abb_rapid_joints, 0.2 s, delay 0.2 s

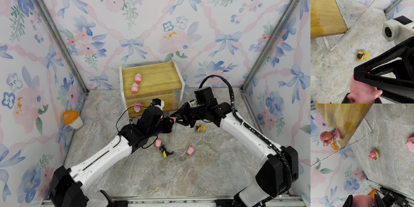R joints 27 95 85 -37 -37 75, 345 -19 242, 21 77 -60, -46 -46 -76, 23. L joints -42 82 69 -20 3 -40, 321 2 252, 58 -60 -55, -29 -78 56, 26. Camera -79 63 907, 61 1 -79, -1 -100 -2
T_ROB_R: MoveAbsJ [26.6,94.9,84.9,-37.3,-36.5,75.2], vmax, fine, tool0;
T_ROB_R: g_MoveTo 22.5;
T_ROB_L: MoveAbsJ [-42.3,82.0,69.4,-19.8,2.7,-39.6], vmax, fine, tool0;
T_ROB_L: g_MoveTo 26.2;

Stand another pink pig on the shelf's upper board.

T_ROB_R: MoveAbsJ [26.4,94.9,84.9,-37.4,-36.6,75.1], vmax, fine, tool0;
T_ROB_R: g_MoveTo 42.9;
T_ROB_L: MoveAbsJ [-42.3,81.8,69.4,-19.2,3.2,-40.2], vmax, fine, tool0;
T_ROB_L: g_MoveTo 21.4;
